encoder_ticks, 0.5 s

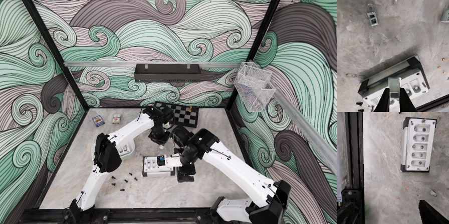R joints 44 75 76 -82 -11 -49, 144 -118 217, 0 25 -97, 100 7 2, 90. L joints -43 135 134 -84 6 -21, 326 -37 132, -1 -14 -99, -40 -91 13, 14. Camera -123 -65 854, 69 -1 -72, 0 -100 1
2550,2896,2918,1114,1925,1495,90,1554,3584,3572,1089,2116,1812,14

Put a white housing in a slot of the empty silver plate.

2550,2896,2918,1114,1924,1495,91,1493,3469,3377,1190,2162,1532,0
